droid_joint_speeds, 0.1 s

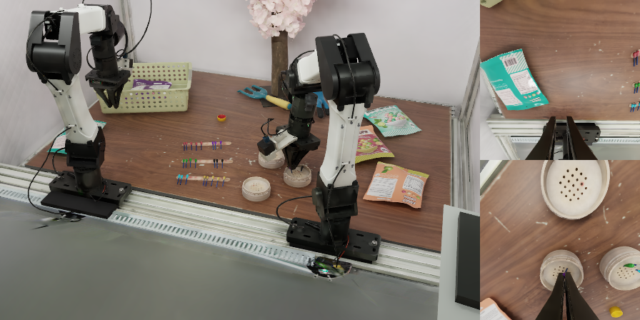R joints 31 88 53 -56 -7 -112, 198 -163 55, -8 9 -99, 62 79 2, 5. L joints 10 75 61 -74 1 11, 212 343 141, 4 0 -100, -1 -100 0, 15. Camera -916 -390 828, 79 26 -56, 31 -95 0

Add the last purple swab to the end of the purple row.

[0.00, -0.01, -0.01, 0.01, 0.00, 0.00, 0.97, 0.00, 0.00, 0.00, 0.00, 0.00, 0.00, 0.83]
